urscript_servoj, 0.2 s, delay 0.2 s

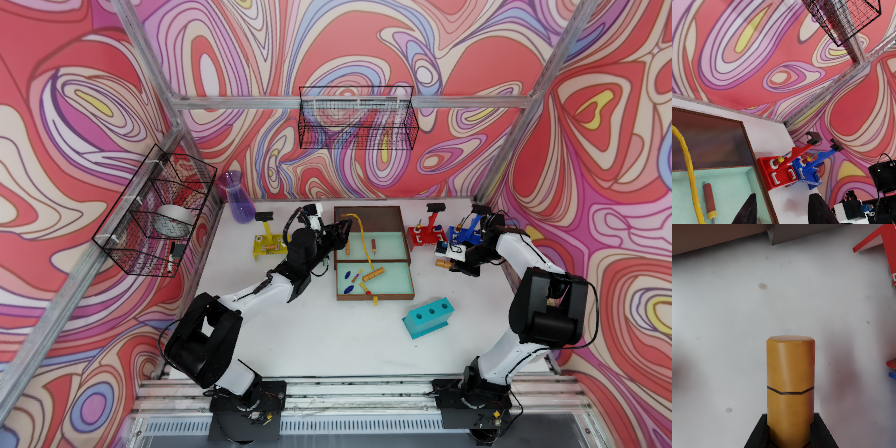R joints -12 100 72 -52 -19 -85, 354 -328 86, 24 29 -92, 94 -30 15, 23. L joints -33 88 49 36 7 -45, 398 33 260, 78 -62 -6, -40 -58 71, 27. Camera -122 58 885, 64 0 -77, -1 -100 -1
servoj([-0.2171, 1.7399, 1.2553, -0.9119, -0.3385, -1.4892]) # right
rq_move(192) # right
servoj([-0.5720, 1.5317, 0.8523, 0.6249, 0.1206, -0.7803]) # left
rq_move(180) # left

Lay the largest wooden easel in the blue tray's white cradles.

servoj([-0.3862, 1.6870, 1.2640, -0.7602, -0.4922, -1.6726]) # right
rq_move(207) # right
